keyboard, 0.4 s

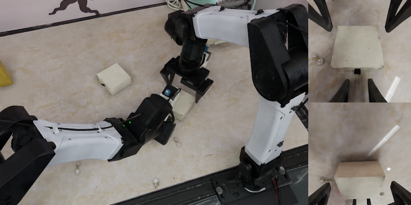R 89 646 444, -7 99 -13, 81 -2 -59, 94. L 36 671 363, 42 68 61, 82 0 -57, 31. Camera 700, 0 85 53, 100 0 0

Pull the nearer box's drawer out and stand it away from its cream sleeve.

R> d1 f11 s1 L> d5 f2 w2 x1
